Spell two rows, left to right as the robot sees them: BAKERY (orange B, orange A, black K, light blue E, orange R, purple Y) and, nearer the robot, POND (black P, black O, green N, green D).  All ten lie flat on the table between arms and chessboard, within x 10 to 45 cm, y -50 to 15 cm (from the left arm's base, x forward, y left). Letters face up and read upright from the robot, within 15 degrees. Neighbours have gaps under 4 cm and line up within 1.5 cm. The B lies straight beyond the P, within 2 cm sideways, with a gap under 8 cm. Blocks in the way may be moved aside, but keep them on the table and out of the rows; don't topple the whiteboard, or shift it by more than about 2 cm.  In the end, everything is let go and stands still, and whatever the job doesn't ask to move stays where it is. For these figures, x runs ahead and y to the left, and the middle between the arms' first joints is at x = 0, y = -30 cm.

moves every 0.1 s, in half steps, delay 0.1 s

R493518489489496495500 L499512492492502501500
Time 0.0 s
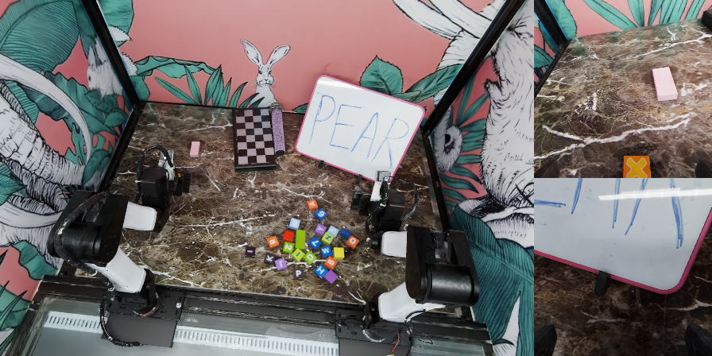C558 R586711375513543589599494488093 L425710393491541591598521500094

R486534479479490490500 L501524486482502502500
R457548456464474478500 L498528478472504501500
R429552437455458469500 L494522477464506502500
R397536420454438459460 L486498485464506500500
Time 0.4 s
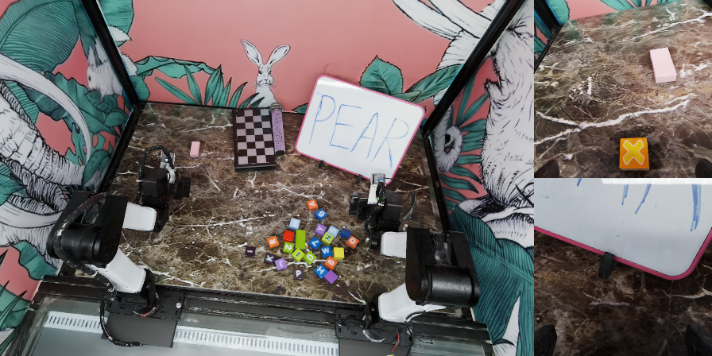C558 R581716371508554584599486499093 L425715390492552585598521496094

R382526412453426453460 L481486492462504498500
R374522404455414450468 L481490490455504497500
R375522402454410446488 L482500482449504497500
R378514406454404444494 L481508476443504494500
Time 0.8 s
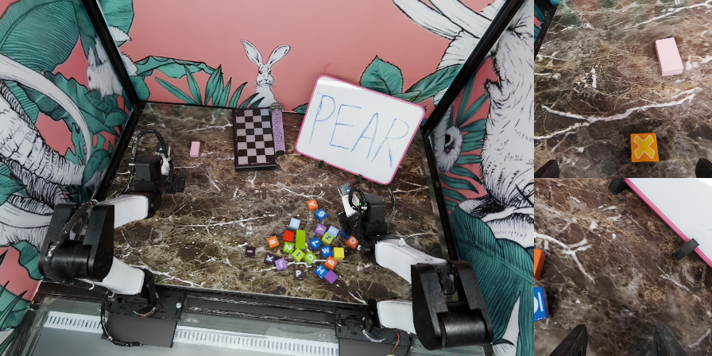C558 R560717358490569572585468543043 L421710392493565576598518493094

R378502412456400444500 L481508470441504492500
R383496414456396444500 L481508470439504490500
R388496409454394440500 L483514468434504489500
R390502407449392439500 L483514470434504485500
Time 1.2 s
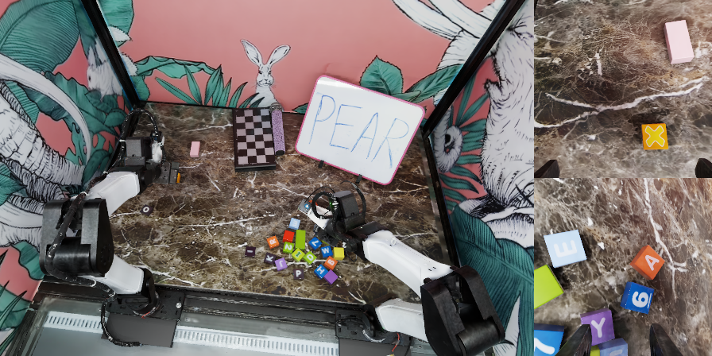C558 R538714348476584549540463584043 L417708392496581558599512490094

R394502406449390437500 L483506474436502484500
R394496425458402446500 L481500490450502485500
R393492439467412453500 L482494502463500488500
R417498458477438468500 L488498501475502491500
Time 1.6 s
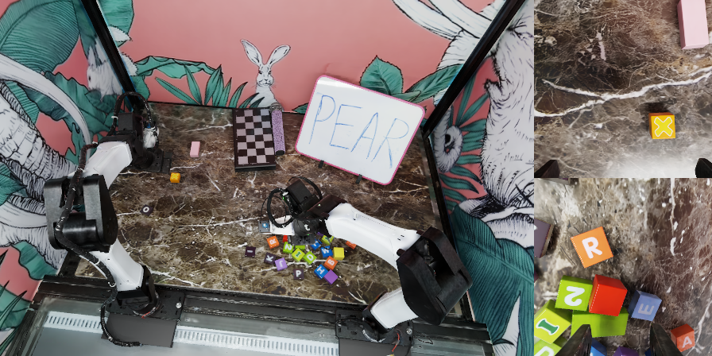C558 R515713340481596520483476596043 L413706395501592539599503490094

R443504472484460478500 L494498499483502494500
R482514478486480481500 L499502492488502497500
R498516482488488485500 L501502490492502499500
R505512485491492489500 L499500492494502499500
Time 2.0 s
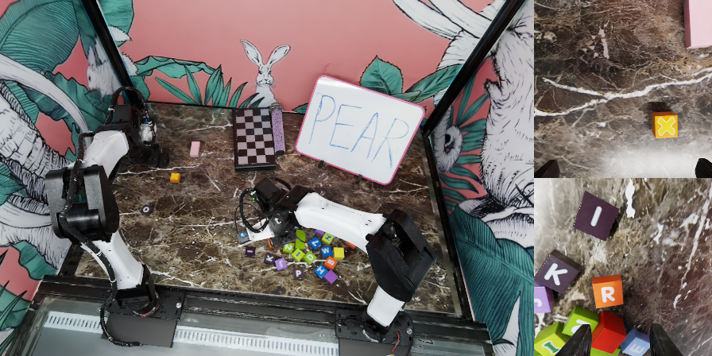C558 R507714338485598513467483593043 L412706396503594535600501490094

R505506489493496491500 L499500494
R503502492495496492500 L500500496
R501500492495496494500
R501500492495496494500
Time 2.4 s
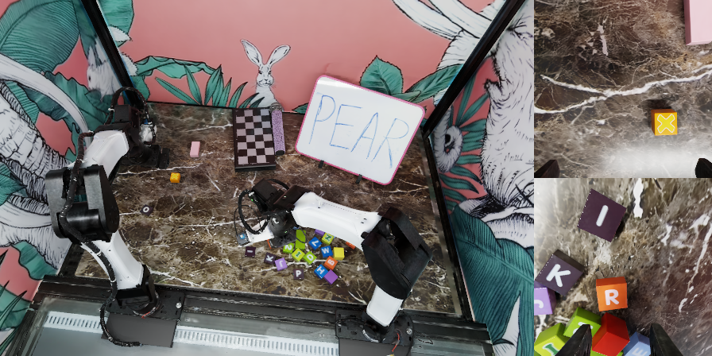C558 R507715338487598512465484592043 L412706395503594534599500490094

R501500492495496494500
R501500494496498496500
R503502494
R504500496
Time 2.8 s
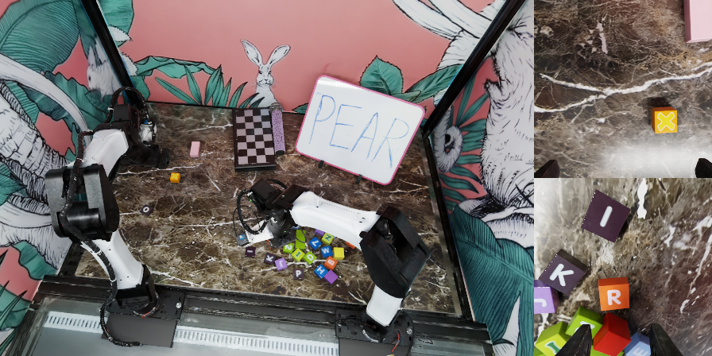C558 R507715337488599510464486592043 L412706395504594533599500489094

hold
hold
hold
hold
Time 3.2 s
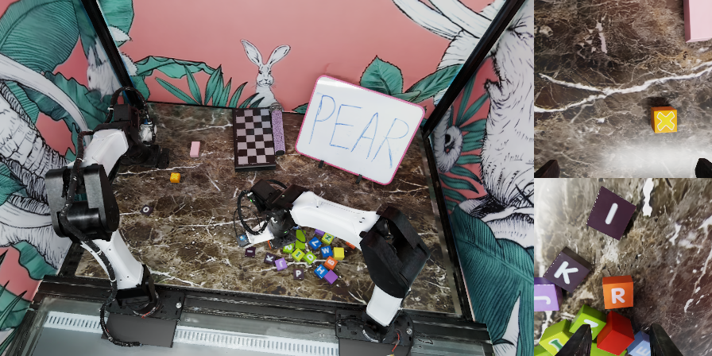C558 R508715337489599510464487592043 L412706395504595532599500489094

R496510502498498498500 L497506494496510504500
R496518504498498496500 L495514486495518509500
R498536504493498493500 L487530453488534515500
R500546502491498489500 L480544422480546522500
R498548502491500489500 L473556378472552525460
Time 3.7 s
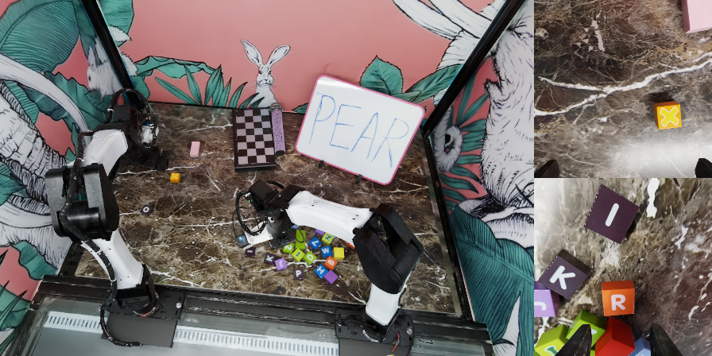C558 R507719337492599507463491592043 L411708393504595529598502480094

R498546504491500491500 L471548356472554525460
R500536502493500493500 L472530364480544520467
R500530502493500495500 L476522380484534516488
R500518502 L484522419487522509494
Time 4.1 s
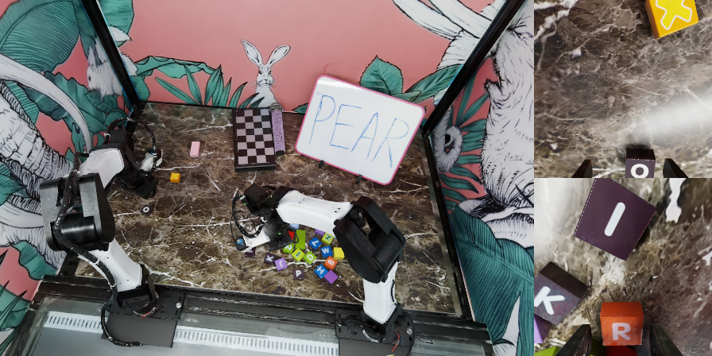C558 R507727337499600501462498592043 L407718371500599514590506456043

R500510502 L490524445487514507500
R500504502 L495522468490508505500
L498522476490504503500
L498520480490502501500
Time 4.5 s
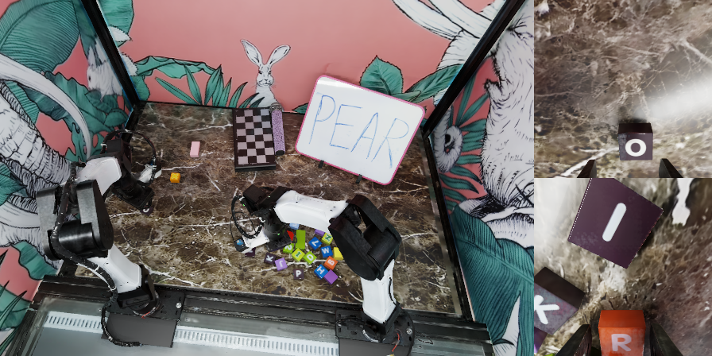C558 R507728337499600500462499592043 L406720366499599510587506451043

L498520482492500501500
R500502502500502500460 L498514484494500503500
R498502502500502500460 L499510486
R498502502500500500472 L501508486
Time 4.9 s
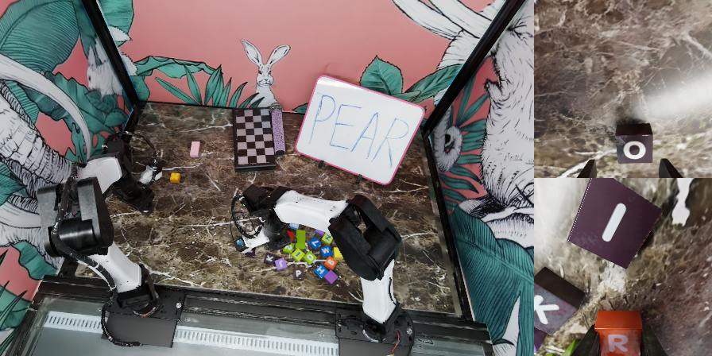C558 R507728337499600501462499592028 L406721366500600508587505451043

R500502502500502500472 L501508486
R500502500500500500472 L501508486
L501504490
L500500496
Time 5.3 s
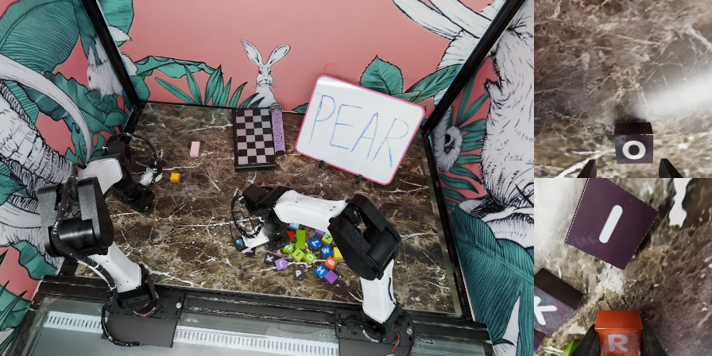C558 R507728337499600501462499592028 L405723364499600507587505451043

R502494500
R502484500502500502490
R502464498505500506490
R500446498507500507490
R502428498509504511490
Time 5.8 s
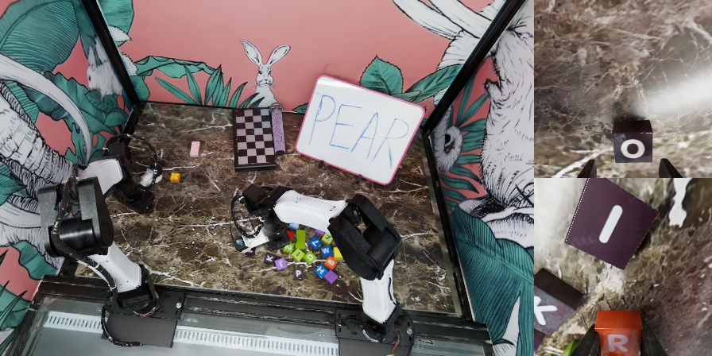C558 R507727337499600501462498592028 L405723364498600506587505451043

R504418498511508513490
R508430501507532511490
R510448503501558508490
R514468519492600505490
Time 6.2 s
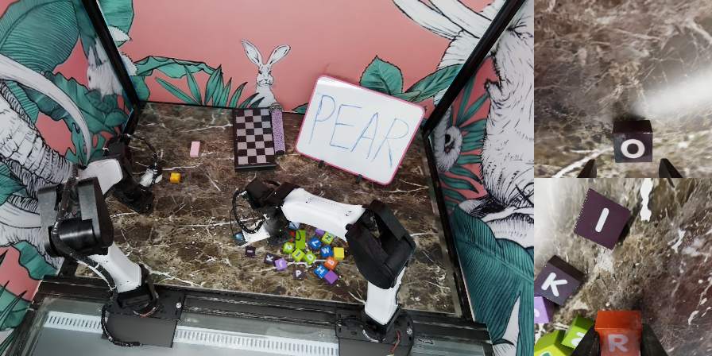C558 R506718338493600506471492595028 L405722364498600507587505451043

R514476539491632507490
R514482559491656507490
R517494565487670507490
R517500565485676508490
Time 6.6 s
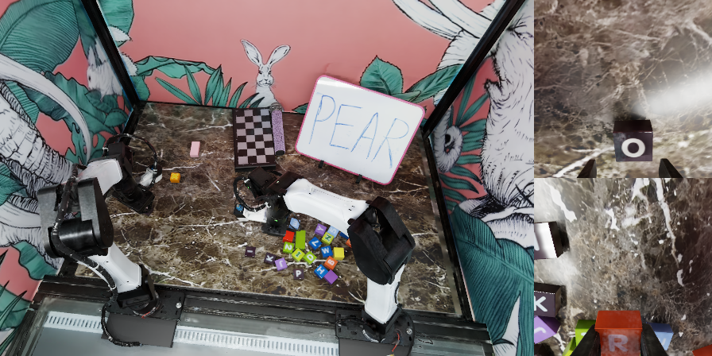C558 R507715347493600507536496593028 L405722364498600507587505451043

R517496565487678507490
R513498567489672507490
R513500567491666507490
R512518561490634503490
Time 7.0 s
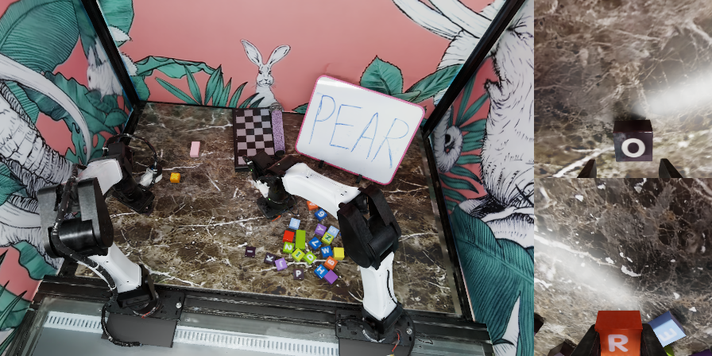C558 R508716359494600506593503537028 L405722364498600507587505451043

R512534553490606499490
R509544533489568495490
R510546517489540491490
R509534505491522491490
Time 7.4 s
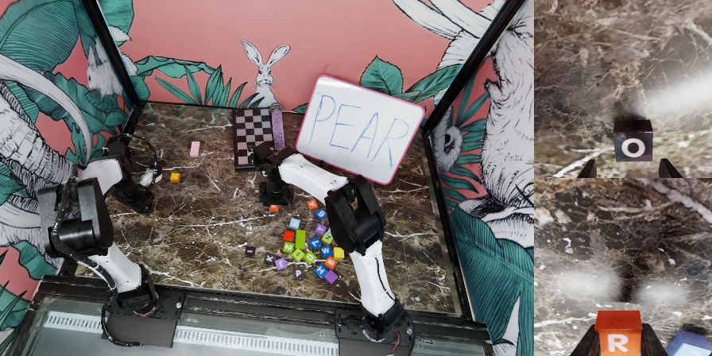C558 R508724365497600502600503496028 L405722364498600507587505451043

R508524503495514492490
R508510503497508494490
R508504503500506496490
R508500503500506496490
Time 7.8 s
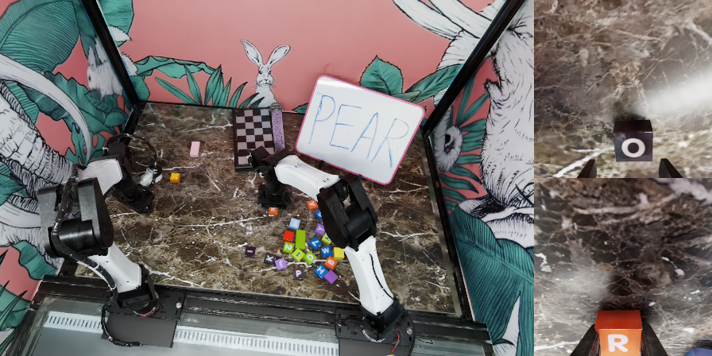C558 R508727365498600499600502493028 L405722364498600507587505451043

R510500503500504496490
R510500503
R510500503
R510500503
R510500503
R510500503
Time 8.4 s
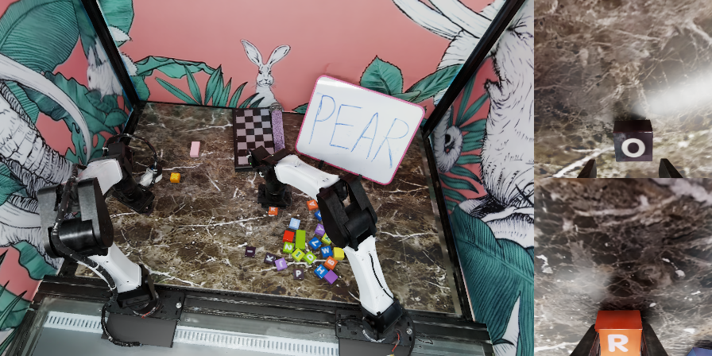C558 R508727365498600499600501492028 L405722364498600507587505451043

R508500501
R506500501
R504500500
hold
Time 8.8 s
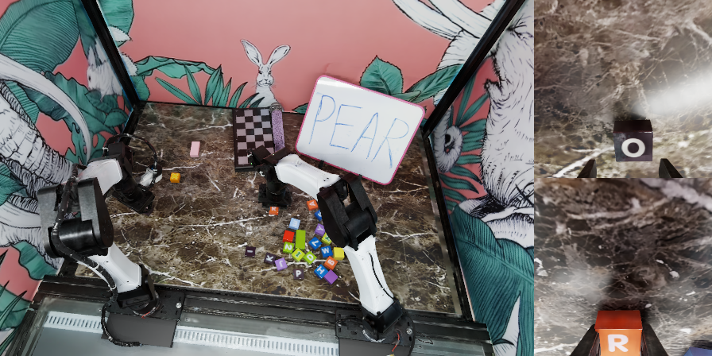C558 R509727366499600499600501491028 L405722364498600507587505451043

hold
hold
hold
R500490500502500500514 L504502500500492498500
R500482500504500502510 L508504499498486498500
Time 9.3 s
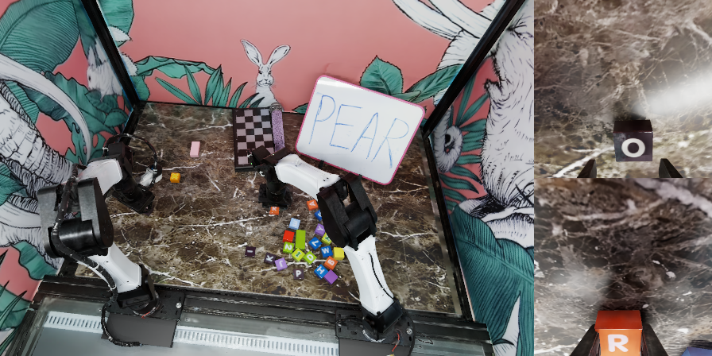C558 R509727366500600499600500491029 L405722364498600507587505451043

R500464500507500505509 L508516499494486497500
R498444500509500507500 L508528499490490497500
R498426498515490510500 L506536499487494495500
R498410498520482514500 L504542500485498495500
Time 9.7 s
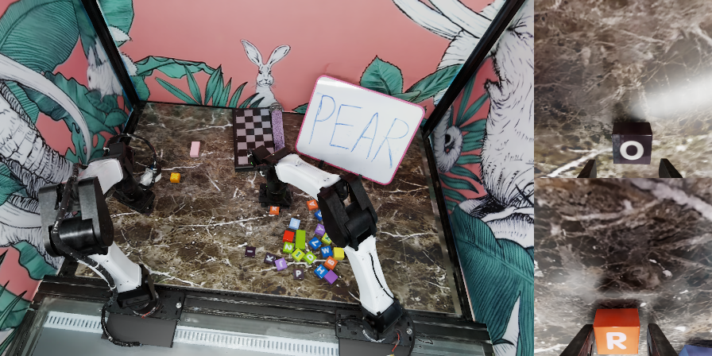C558 R510725366500600500600500490038 L406724364499600504590503456043

R513414472519458512500 L504532502490498497500
R523426451519436510500 L502522504494498499500
R549452409517416504500 L502514504
R563466385516404502500 L502512504
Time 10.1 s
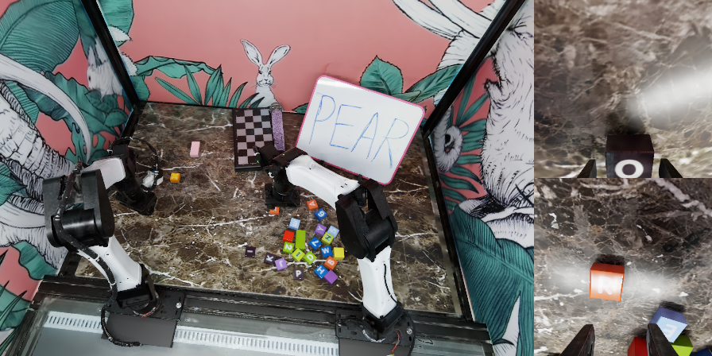C558 R516716357497600504599503512038 L406727363499600501590501456043

R573478368518400502500 L502512504
R570482364521400506500 L502512504
R556500380519416508500 L502510502496500498460
R548516399515432507500 L502506500498500498460
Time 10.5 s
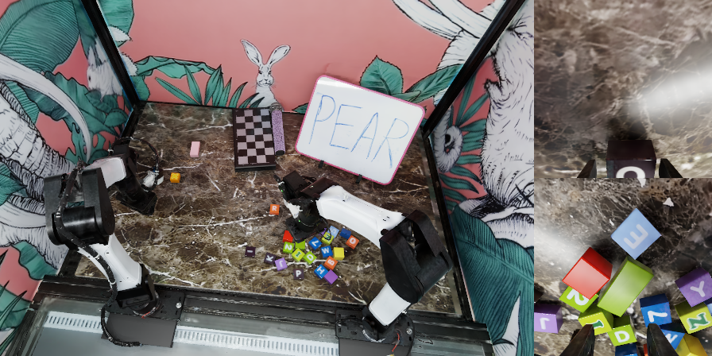C558 R532715332497600505585500552038 L406728364500600500590500456028

R522530441506456503500 L500502500498500498473
R507540467500470500500 L502502498498500500473
R491534493500482502500 L502494498500500500473
R488532499498486502500 L502486496502500500490
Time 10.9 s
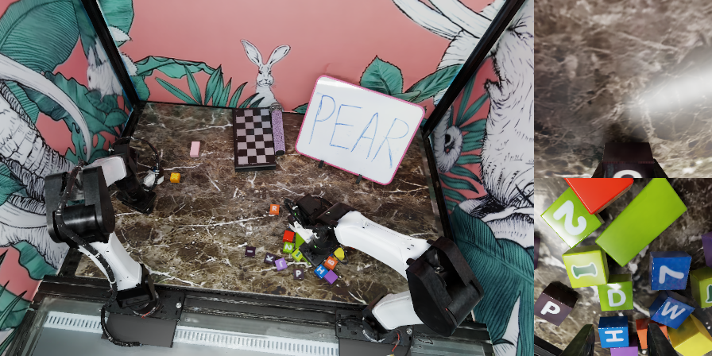C558 R537720324498600504576499565038 L406728364500600500590500457028

R488522499500490502500 L506468495506492501490
R488514499500492504500 L511450493510482501490
R488506499503492506500 L549438489514470501490
R490502497503492506500 L583436483516462498490
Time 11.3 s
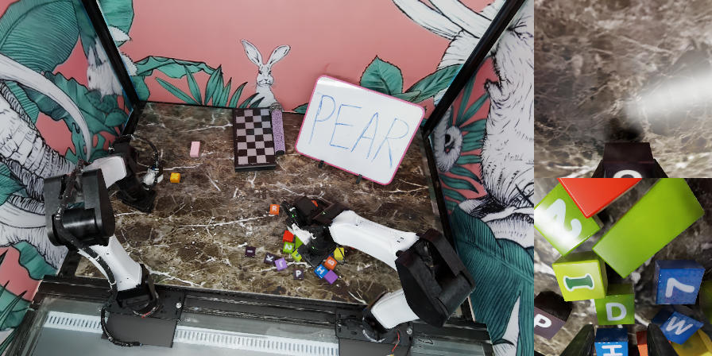C558 R537723324499600503575499566038 L408723365499600505592503462028

R489502495503492506500 L632458470509462493490
R489502495501492506500 L659480459503460490490
R491502495501492506500 L672496456497458488490
R491502495500494504500 L675500458495456488490
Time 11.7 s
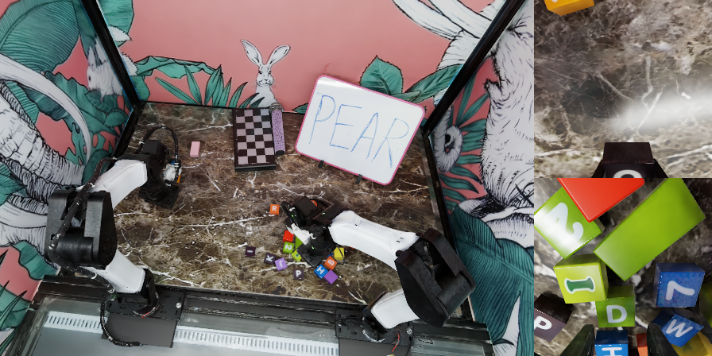C558 R536723325499600503574499567038 L434718363502599510596501471028

R493500495 L669498462495454488490
R494498497 L668500471495456490490
R496498500 L647512483493464495490
R498496500 L625524487492474501490
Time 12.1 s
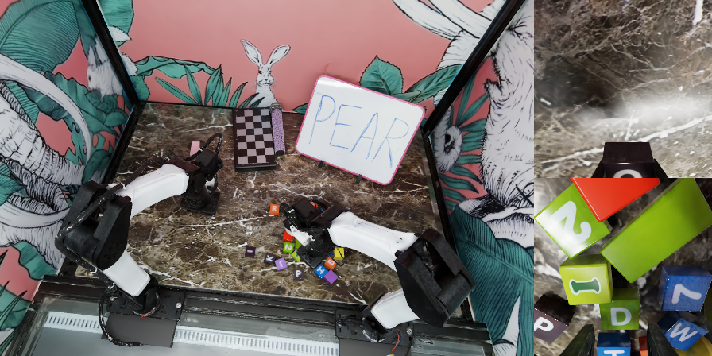C558 R536724324498600503573499568038 L465719357507600507598495481028

R498496500 L576536494490480505490
L538542500491486509490
L510536503493490509490
L501528506495494509490
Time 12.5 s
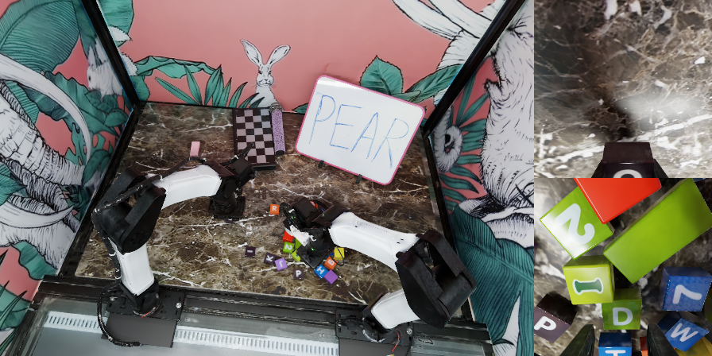C558 R535723324497600503573500568038 L475726355503600500599497488028

L497516506499496506490
L497506508
L497502506
L497500506
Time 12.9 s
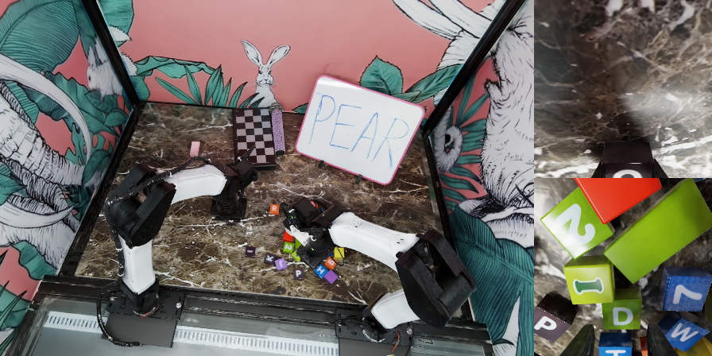C558 R535723324497600503573500568038 L475728355501600498599499489028

L495500507
L494500505
L494500505
L494500505
L494500505
L496500504
L496500504
hold
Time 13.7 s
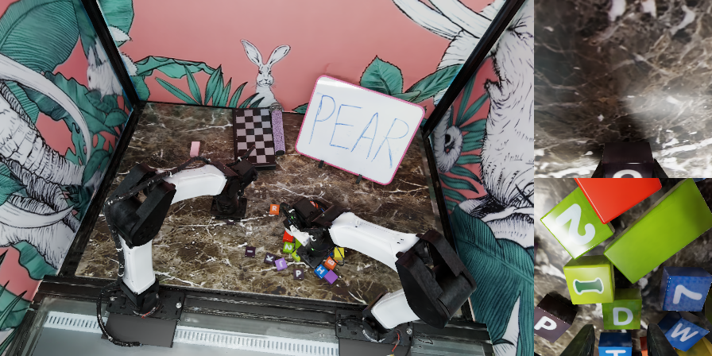C558 R535723324497600503573500568038 L475728356500600499599500489028

hold
hold
hold
R498502504 L500490500500500498514
R495504507 L500480500502500498513
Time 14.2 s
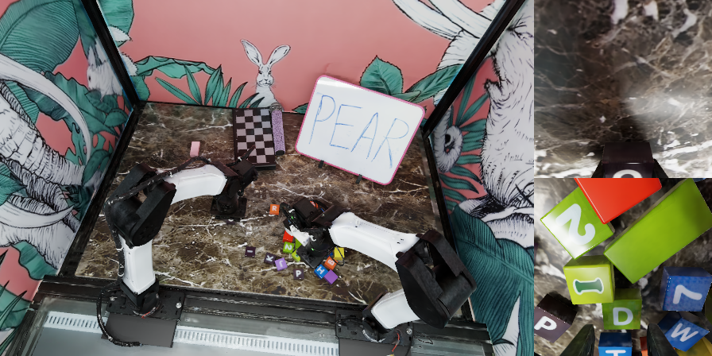C558 R535723324497600503573500568038 L475728356500600500599500489029

R495514507498500498500 L500458498504504496511
R495522507493500495500 L499438494507506491500
R497528506493500495500 L489414493509524487500
R495526507493500495500 L483400494510542485500
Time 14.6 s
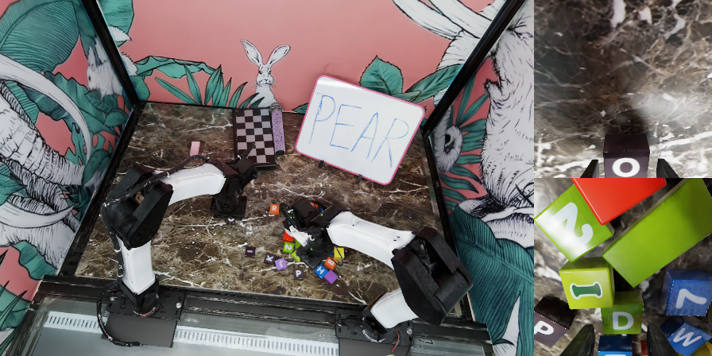C558 R535726324500600501573500568038 L475723356502600503599498487040

R495516507 L457404508506564483500
R495510507 L434412523505580485500
R495506507 L412430545503588486500
R495504507 L403442552505596485500
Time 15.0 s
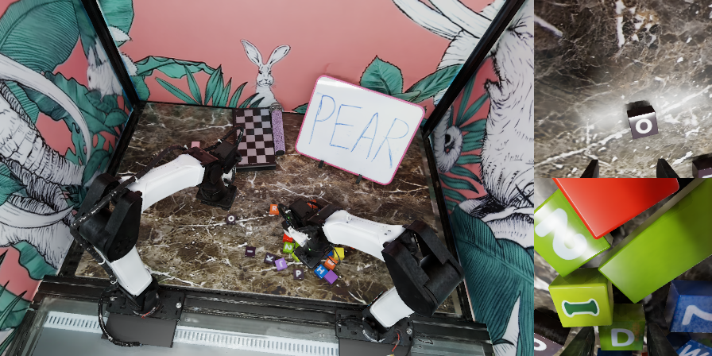C558 R535727324500600500573500568038 L465710363510599506592493461040

R497504506 L403460556504602483500
R496504504 L405476556504606481500
R498502502500500500461 L411492555506610479500
R498500500500500500461 L413500555508610477500
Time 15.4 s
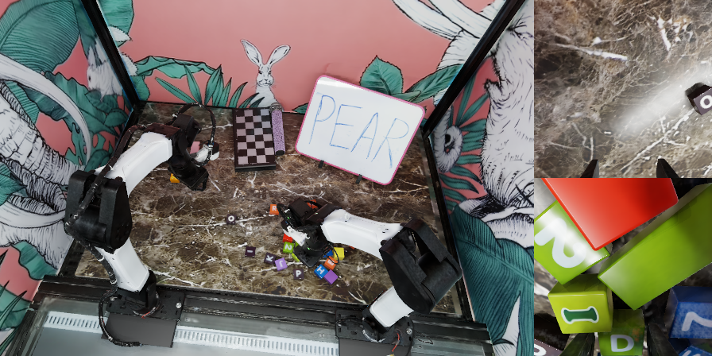C558 R534728325500600500573500568028 L446705377517598504569491428040

R500502500500500500472 L413498555515606474500
R502502500498500500472 L416494561523602473500
R502492500500500500472 L425494554524582475500
R500482498502498502490 L437494549522564480500
